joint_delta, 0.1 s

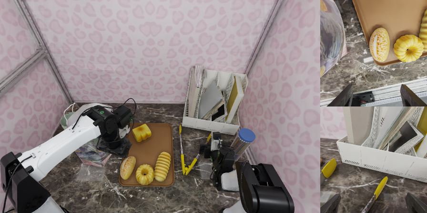R joints -6 90 14 61 -5 -6, 375 -322 97, 97 1 -25, 3 -100 7, 93. L joints -37 96 94 -84 0 -19, 250 119 183, 4 -3 -100, -29 -96 2, 70. Camera -91 -45 810, 71 -1 -71, 0 -100 2

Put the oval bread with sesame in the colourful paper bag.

L528548408617564494501
